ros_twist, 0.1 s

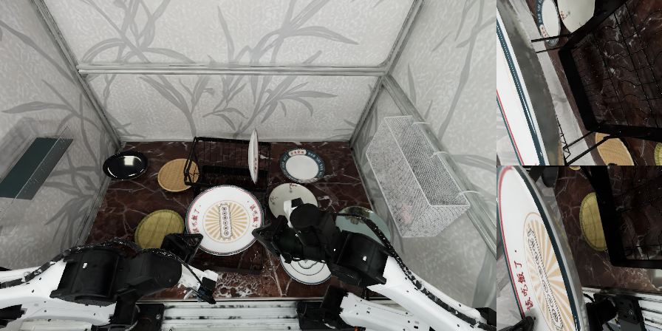R 141 -75 300, 42 73 -55, -27 -47 -84, 5. L 118 78 294, 66 -48 -58, -43 39 -81, 33. Camera -114 -41 887, 63 -2 -78, -1 -100 1

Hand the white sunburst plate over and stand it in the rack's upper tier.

right_twist: {linear: {x: -0.003, y: -0.001, z: -0.007}, angular: {x: 0.00, y: 0.00, z: 0.00}}
right_gripper: {position: 0.000}
left_twist: {linear: {x: -0.006, y: 0.003, z: 0.003}, angular: {x: 0.00, y: -0.01, z: -0.02}}
left_gripper: {position: 0.000}
